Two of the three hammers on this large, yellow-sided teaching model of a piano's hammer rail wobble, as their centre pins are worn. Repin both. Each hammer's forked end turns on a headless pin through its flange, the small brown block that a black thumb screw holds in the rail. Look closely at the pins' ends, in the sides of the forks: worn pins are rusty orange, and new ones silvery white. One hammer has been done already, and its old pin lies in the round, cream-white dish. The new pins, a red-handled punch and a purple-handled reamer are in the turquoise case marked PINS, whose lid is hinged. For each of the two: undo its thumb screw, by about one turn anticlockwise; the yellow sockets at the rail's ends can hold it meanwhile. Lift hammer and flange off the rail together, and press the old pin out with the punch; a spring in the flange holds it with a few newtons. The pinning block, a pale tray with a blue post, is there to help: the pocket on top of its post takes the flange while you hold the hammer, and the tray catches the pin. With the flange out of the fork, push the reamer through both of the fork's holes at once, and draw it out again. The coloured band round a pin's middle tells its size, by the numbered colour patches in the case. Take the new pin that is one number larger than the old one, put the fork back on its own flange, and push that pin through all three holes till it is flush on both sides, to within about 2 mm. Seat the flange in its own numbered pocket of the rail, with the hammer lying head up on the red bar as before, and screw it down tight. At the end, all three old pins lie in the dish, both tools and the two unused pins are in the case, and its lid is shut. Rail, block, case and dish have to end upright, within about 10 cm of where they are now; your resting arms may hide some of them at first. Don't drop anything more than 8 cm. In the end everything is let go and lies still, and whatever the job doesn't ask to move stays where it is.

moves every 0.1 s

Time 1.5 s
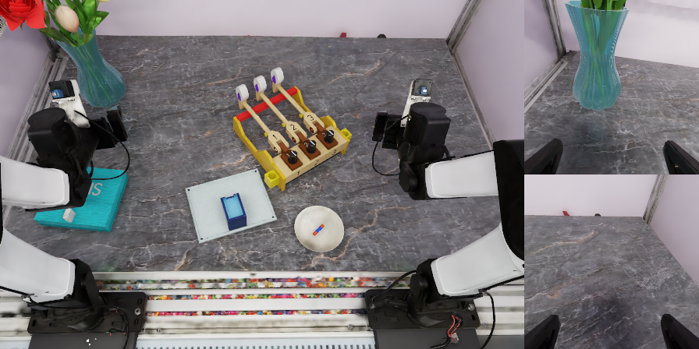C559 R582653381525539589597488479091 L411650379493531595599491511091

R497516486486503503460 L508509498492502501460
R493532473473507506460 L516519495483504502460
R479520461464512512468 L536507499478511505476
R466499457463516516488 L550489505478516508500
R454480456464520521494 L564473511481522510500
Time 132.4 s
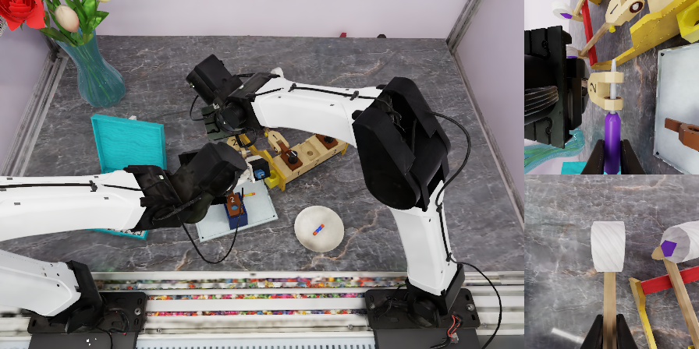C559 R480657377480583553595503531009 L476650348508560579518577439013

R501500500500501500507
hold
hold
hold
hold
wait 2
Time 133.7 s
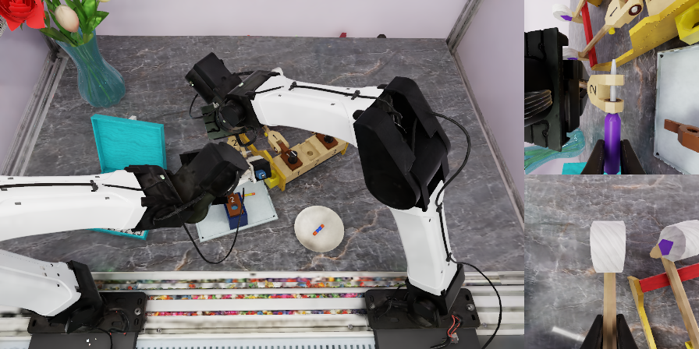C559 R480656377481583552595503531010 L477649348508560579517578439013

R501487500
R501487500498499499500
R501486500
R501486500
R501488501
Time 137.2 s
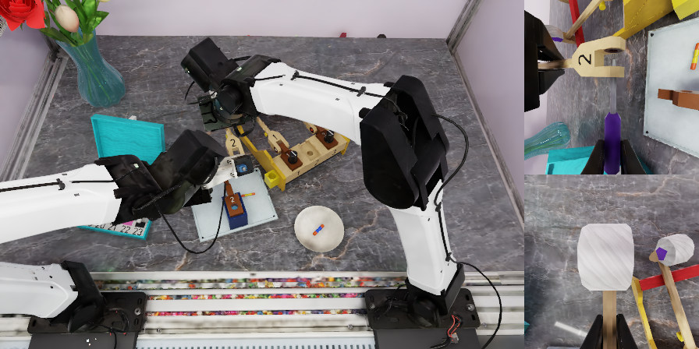C559 R479650377480584550595503532009 L469650345509572569522566428013

R501497500 L486502490491502498490
R501497500 L485502489491502498490
R501498500 L486499492493501498490
R500498500 L487496496496500498490
R500498499 L493494499
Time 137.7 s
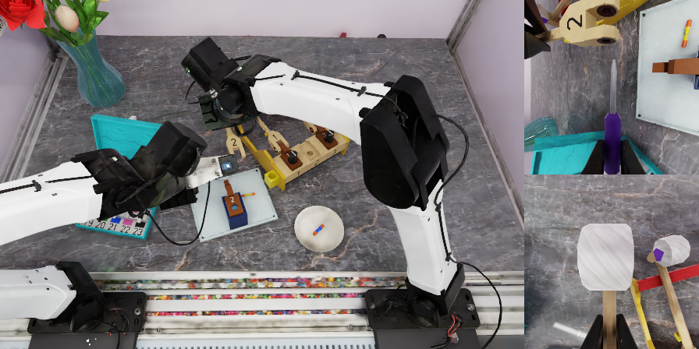C559 R479650377481584550595503532009 L463651342510578562524558422013

R499498499 L498493501
R499498499 L501494501
L502494502
L501493503502501498490
L501493503502501498490
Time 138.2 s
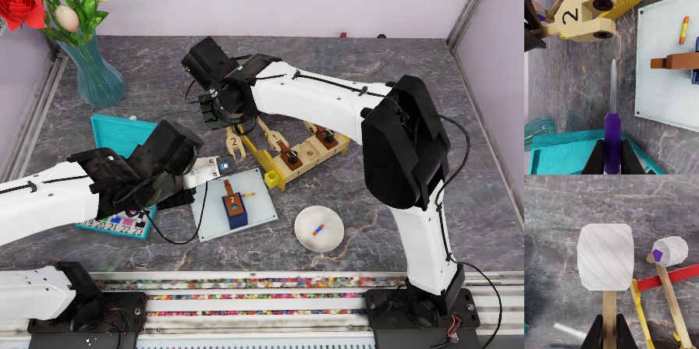C559 R479650377480584551595503532009 L463651342510579561524557421013

L501493503502500498490
L502495502
L502496502
L502497502
L502497502
L502497502
L502497502
L502497502
L502497501
L502497501
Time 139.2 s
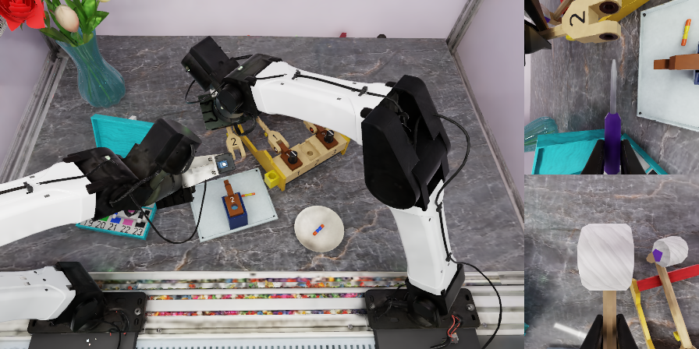C559 R479650377480584551595503532010 L462650342511578561524558422013

L501498501
L501498501
L501498501
L501498501
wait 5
L497510491491510499490
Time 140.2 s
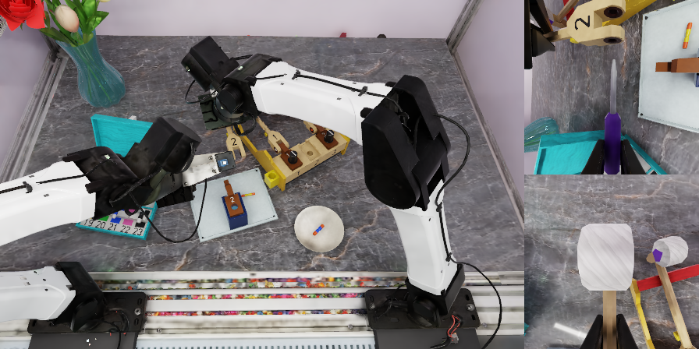C559 R479650377480584551595503532010 L463649343512578562524558422013

L495518483481519498490
L471525481471528496490
L452530478463535495490
L434528484461536494490
L432526486461539491490
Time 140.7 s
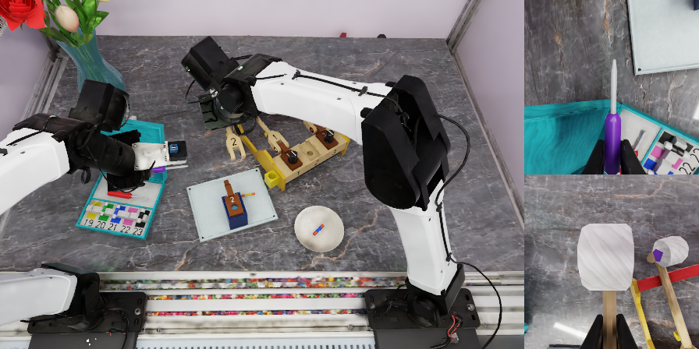C559 R479650377480584550595503532010 L440656346521593530513527405013

L443527490467536491490
L453526492474532490490
L477524488483524491490
L493522486488517492490
L504515481491511492490
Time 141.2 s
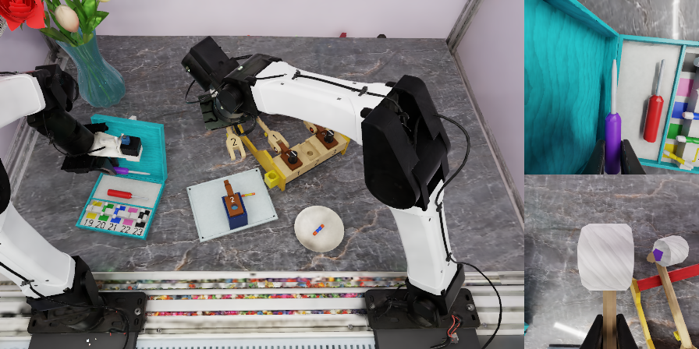C559 R479650377480584550595503532010 L421666351527596503489506401013

L508508482493507493490
L508505483493504493490
L508504483493502493490
L508504483493501493490
L508504483492501493490
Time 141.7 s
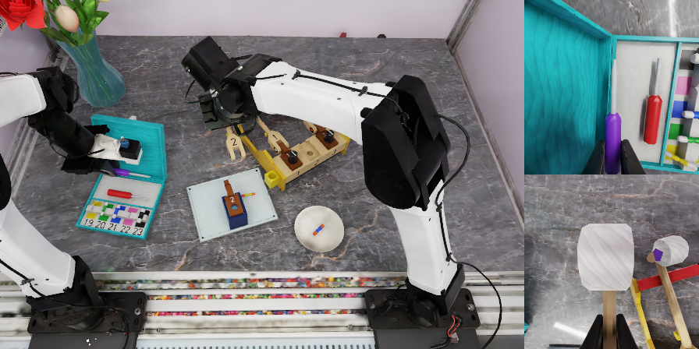C559 R479650377480584550595503532010 L421666351529596502486506401013

L507504483492501494490
L506504485493501496490
L504503489495500498490
L502502493
L501501496
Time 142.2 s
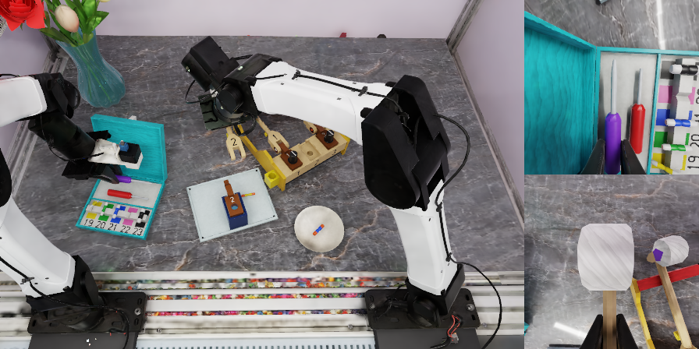C559 R479650377480584550595503532010 L423667347533594495485500401013

hold
hold
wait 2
R500503500501505499491 L499506504502500500490
R501506501502509498491 L498512507503500500490
R501511502503514498491 L499515506
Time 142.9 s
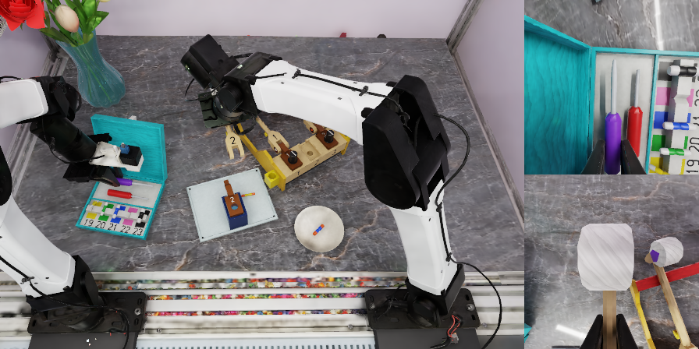C559 R479648378481583552596504528010 L423669346534594494485499401013

R500518500504516497491 L498514507
R499527498503516496491 L498510506503500501490
R499535498503516495491 L498507506502500500490
R502538497502514495491 L498505506
R504536496502512496491 L499503505
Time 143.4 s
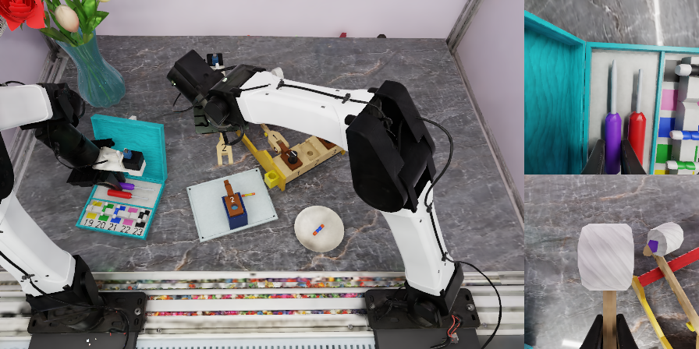C559 R478652376490582557599504513010 L423673346534594493485498401013

R505531495500508497491 L499501505
R507532494498505496491 L499501506
R508531495497503495491 L499501506
R508529496498503494491 L499501506
R507527497498502495491 L498501505
